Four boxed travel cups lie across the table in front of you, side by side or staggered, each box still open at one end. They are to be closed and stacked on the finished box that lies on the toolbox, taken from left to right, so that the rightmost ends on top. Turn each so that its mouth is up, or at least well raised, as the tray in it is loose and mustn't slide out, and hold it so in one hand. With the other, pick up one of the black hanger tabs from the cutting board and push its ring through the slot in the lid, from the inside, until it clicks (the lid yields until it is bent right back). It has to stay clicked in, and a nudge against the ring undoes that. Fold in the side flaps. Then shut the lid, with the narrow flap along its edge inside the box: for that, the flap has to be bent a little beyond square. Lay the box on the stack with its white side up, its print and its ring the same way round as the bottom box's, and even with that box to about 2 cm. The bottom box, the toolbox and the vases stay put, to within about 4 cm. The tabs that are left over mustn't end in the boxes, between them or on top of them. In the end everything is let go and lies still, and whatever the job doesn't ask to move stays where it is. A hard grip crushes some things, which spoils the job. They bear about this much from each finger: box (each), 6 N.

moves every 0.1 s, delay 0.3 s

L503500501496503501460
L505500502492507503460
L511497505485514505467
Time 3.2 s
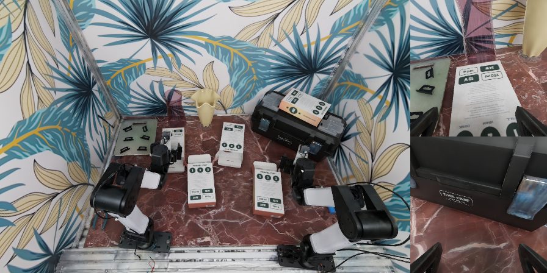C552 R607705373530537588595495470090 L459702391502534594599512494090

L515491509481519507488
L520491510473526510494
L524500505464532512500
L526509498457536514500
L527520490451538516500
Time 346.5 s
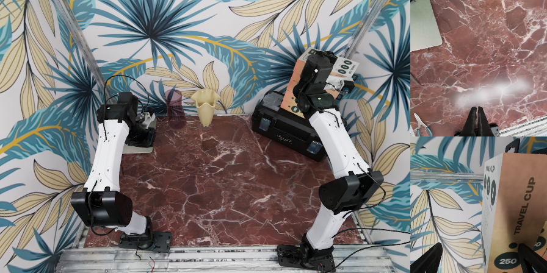C552 R608608408563504577499600496089 L451664362519594526597486480001

R500498499
R500498499
R500498499
R504497504
R507496508
R510496512
R512497514
R511497514
R510497515
R506499511
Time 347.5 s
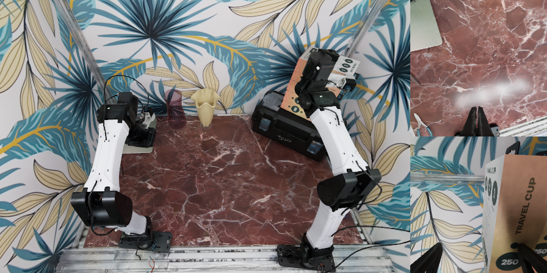C552 R611607410564504577499600496089 L451664362519594526597486480001

R502501506
R492501494
R485499485
R478505473496499503500
R474503462495500506500
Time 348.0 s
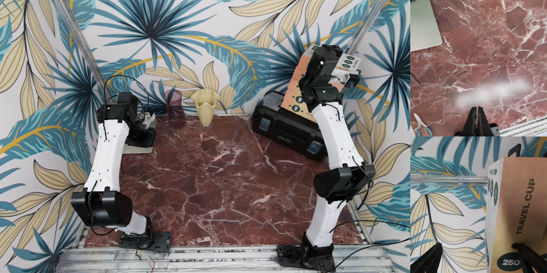C552 R614606414564503577499600497089 L451664362519594526597486480001

R473504453493501510500
R475508449491502512500
R479514451489502512500
R482517454488503511500
R490509465493503507500
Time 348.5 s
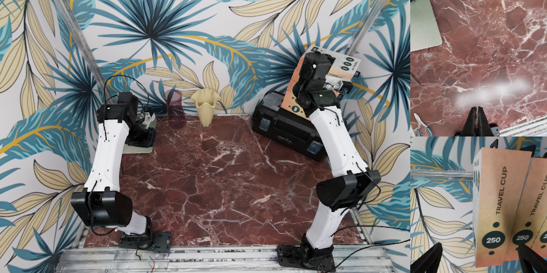C552 R606611407562514577494599487089 L451664362519594526597486480001

R496501474497503504500
R501495481500503502500
R501492485501503501500
R501490487502502500500
R500488488503502500500
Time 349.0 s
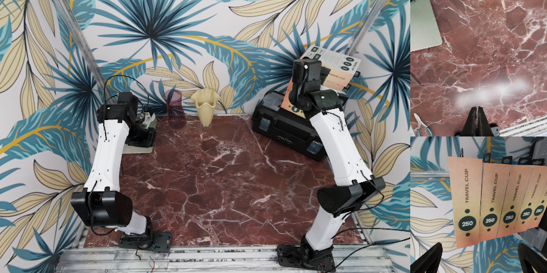C552 R600618397560530574484595475089 L451664362519594526597486480001

R500487490504501500500
R500490492503501500500
R501495496
R500502501
R499505504
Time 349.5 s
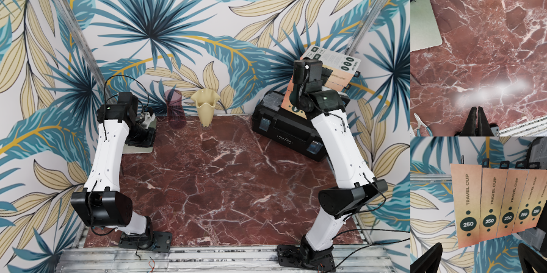C552 R600616394561529574483596476089 L451664362519594526597486480001

R498505504
R498504504
R499503503
R499503503
R499502503
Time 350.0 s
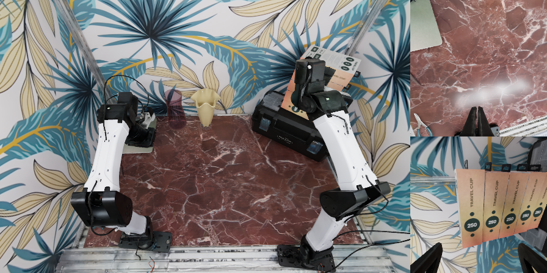C552 R600615393562529573483596477089 L451664362519594526597486480001

R499501503
R499501502
R499501502
R499501502 L500500500500500500540
R499501502 L500500500500500500540
R499501502 L500500500500500500540
L500500500500500500540
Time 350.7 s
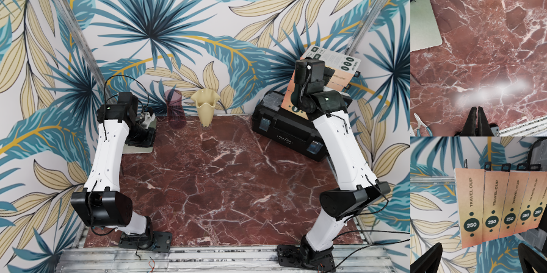C552 R600615393562529573483596477089 L451664362519594526597486480010

L500500500500500500540
R500498499 L500500500500500500521
R500498499 L500500500500500500506
R500498499
R500498499
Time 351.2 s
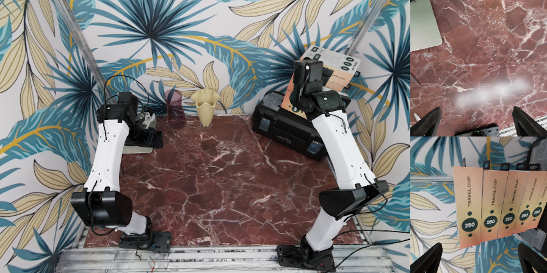C552 R600616393562529573483596477089 L451664362519594526597486480086

R500498499
R500498499
R500498499
hold
hold
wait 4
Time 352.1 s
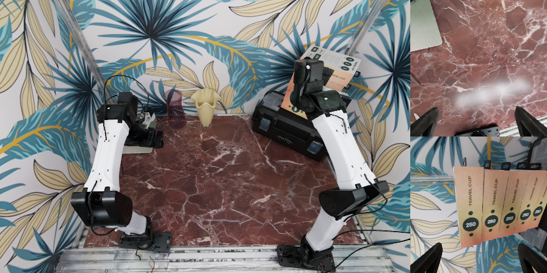C552 R600615393561529573483596477089 L451664362519594526597486480089

hold
hold
hold
hold
hold
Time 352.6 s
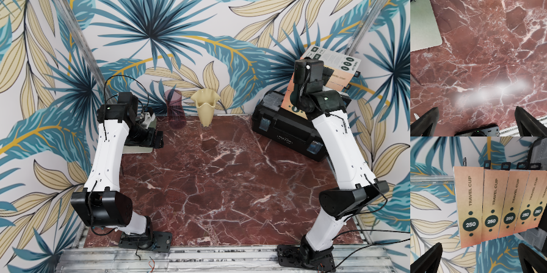C552 R600615393561529573483596477089 L451664362519594526597486480089

hold
hold
hold
hold
hold
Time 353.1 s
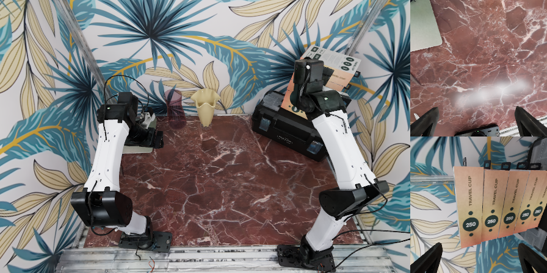C552 R600615393561529573483596477089 L451664362519594526597486480089

done
